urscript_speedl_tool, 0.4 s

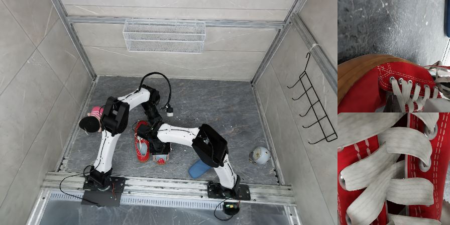R -43 904 347, 4 100 1, 100 -4 3, 35. L -52 879 475, 40 75 -52, 28 -65 -71, 0. Camera 938, 0 83 56, 100 0 0

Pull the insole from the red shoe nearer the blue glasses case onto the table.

speedl(in_tool([-0.023, 0.000, -0.117, 0.00, -0.21, 0.02]), a=5) # right
rq_move(255) # right
speedl(in_tool([0.000, -0.001, 0.000, 0.00, 0.00, 0.00]), a=5) # left
rq_move(253) # left
